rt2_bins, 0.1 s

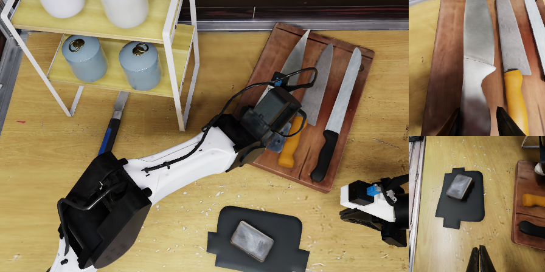R 198 -231 126, 10 71 -69, 99 -16 -2, 0. L 417 -103 81, 62 -28 -74, -40 -92 1, 38. Camera -3 -5 855, 44 5 -90, 3 -100 -4

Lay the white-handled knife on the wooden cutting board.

0 128 128 128 128 128 128 255 129 128 123 128 128 128 255
